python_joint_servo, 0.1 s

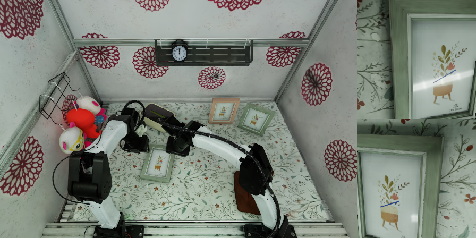R joints 50 125 112 -57 -2 59, 322 84 115, 21 27 -94, -12 -95 -30, 44. L joints -7 100 78 -63 14 1, 330 229 110, 6 -25 -97, -14 -96 24, 44. Camera -124 59 886, 64 0 -77, 0 -100 -1
right.servo_j([0.879, 2.178, 1.951, -0.999, -0.030, 1.027])
right.gripper.move(0.044)
left.servo_j([-0.116, 1.753, 1.362, -1.101, 0.236, 0.013])
left.gripper.move(0.044)

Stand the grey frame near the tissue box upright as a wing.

right.servo_j([0.891, 2.221, 2.007, -1.073, -0.072, 1.062])
